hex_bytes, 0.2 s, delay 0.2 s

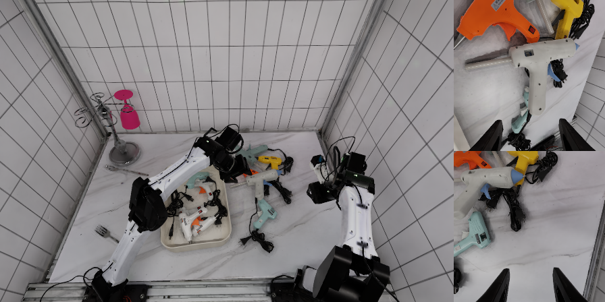R 308 719 425, -14 87 47, 96 0 28, 47. L 57 758 513, 53 84 8, 83 -54 13, 61. Camera 891, 0 76 65, 100 1 0

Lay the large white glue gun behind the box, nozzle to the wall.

8008008008008008007E37EF83282D7D17E8819555
